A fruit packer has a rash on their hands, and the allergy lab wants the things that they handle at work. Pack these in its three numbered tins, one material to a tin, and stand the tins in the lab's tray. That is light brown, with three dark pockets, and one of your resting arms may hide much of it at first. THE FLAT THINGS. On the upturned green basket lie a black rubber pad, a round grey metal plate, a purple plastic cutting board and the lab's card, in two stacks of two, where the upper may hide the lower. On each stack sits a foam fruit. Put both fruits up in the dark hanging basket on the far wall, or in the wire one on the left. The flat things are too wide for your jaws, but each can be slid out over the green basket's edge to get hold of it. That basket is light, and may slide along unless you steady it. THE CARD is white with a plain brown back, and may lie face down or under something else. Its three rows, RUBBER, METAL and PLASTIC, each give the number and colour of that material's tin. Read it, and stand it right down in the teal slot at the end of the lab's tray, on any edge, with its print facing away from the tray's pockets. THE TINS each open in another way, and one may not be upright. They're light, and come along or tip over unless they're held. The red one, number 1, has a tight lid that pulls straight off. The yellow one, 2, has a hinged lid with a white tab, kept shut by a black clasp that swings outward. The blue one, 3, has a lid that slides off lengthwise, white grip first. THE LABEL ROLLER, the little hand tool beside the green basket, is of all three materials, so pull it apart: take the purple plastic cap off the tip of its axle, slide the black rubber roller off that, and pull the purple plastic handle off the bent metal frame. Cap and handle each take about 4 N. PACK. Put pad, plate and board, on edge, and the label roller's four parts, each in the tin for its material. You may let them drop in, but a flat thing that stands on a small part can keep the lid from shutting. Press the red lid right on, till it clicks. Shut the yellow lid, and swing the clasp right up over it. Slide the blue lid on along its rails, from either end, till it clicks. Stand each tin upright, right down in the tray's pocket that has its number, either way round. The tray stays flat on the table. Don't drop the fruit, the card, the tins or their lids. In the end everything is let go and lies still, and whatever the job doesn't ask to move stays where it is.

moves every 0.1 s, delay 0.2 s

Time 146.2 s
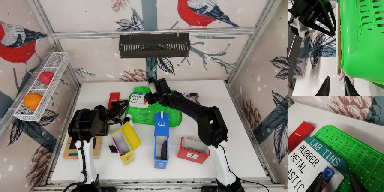C550 R501695410451564560585517551042 L470696400574500567500600500022

R477502482498494500500
R479501484499495500500
R481501485499496499500
R485502488499497499500
R489502491
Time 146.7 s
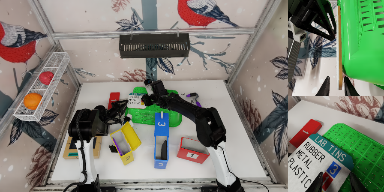C550 R495695406449564557582517555042 L470696400574500567500600500022

R492502493
R494502494
R494502494
R494501495
R495501495
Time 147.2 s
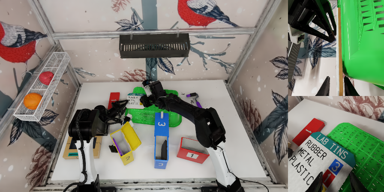C550 R493695405448564556581517556042 L470697400574500567500600500022

R498501497
hold
R502502501
R501501501
R501501501
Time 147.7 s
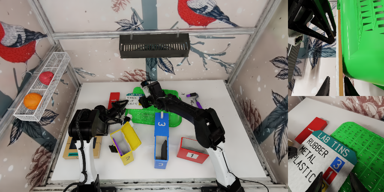C550 R492695403447565555581517557042 L470697400575500567500600499022

R501501501
hold
R501501502
R501501502
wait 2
R501496502
R501491502
R501487501 L500500500500500500478
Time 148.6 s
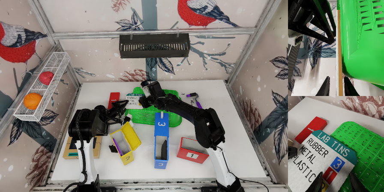C550 R492695403448565555581517557042 L470697400575500566500600499022

R502484501 L500500500500500500478
R501484502 L499499501501499500493
R500484503 L498499501
R505477501503500503500 L498499501
R511469499503500503500 L498499501
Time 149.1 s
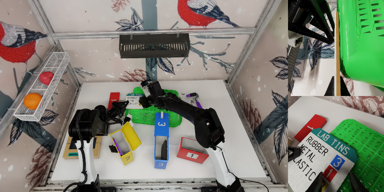C550 R492695402449568553581517556042 L470697400575501566500600499005

R514465496503500503500 L499499501
R516460493503499503500 L499499501
R515460495505500503500 L499499501
R511460499506500504500
R506461502508500504500
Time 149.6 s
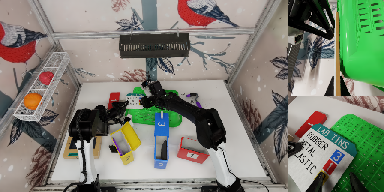C550 R495694400450571550581518556042 L470697400575500566500600499005

R504462503508499504500
R503462504508500505500
R503462504509500505500
R503464505508500505500
R501470505508500504500
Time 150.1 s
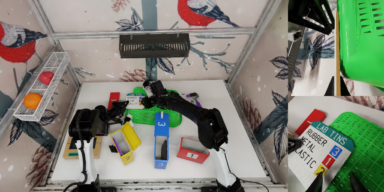C550 R496693399450571550581519556042 L470697400575500566500600499005

R499481505506499503500
R498493503503499501500
R499502501
R500505500
R500505500
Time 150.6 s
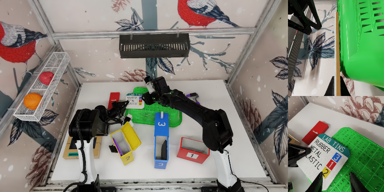C550 R496684400447564555580518557042 L470697400575500566500600500005

R500505500
R500504500
R500504500
R500504500
R500504500
R500504500
R500504500
R500504500 L499492500499500501496
R500504500 L497483500
R500504500 L479478494489494499496
R500504500 L462473488481489497496
R500503500 L447474479471482491496
R500504500 L440481476464477486496
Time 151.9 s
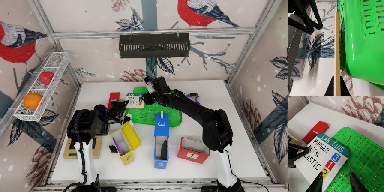C550 R496684400446564555580518558042 L467693397573505568501600492005

R500503500 L444494467457472478496
R500503500 L449502461452469472496
R500503500 L455506457452465468496
R500502500 L457507455453461465496
L462510453455457464496
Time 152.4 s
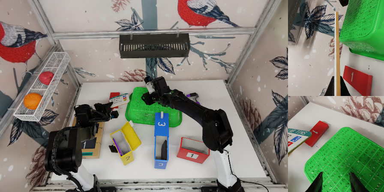C550 R496684400447565554580518557042 L446683386549524584531585457004

L464514451457455463496
L466516450459451463496
L467518448461448463496
L469515448465445465496
L471508449470443468496
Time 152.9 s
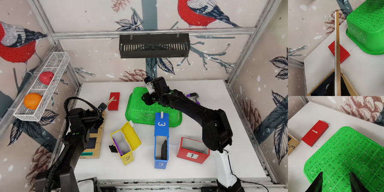C550 R496684400447565554580518557042 L434682372522547586578544456004

L474502450475440472496
L475501448478438475496
L475501447481435479496
L475501445484433483496
L475501445488432489496
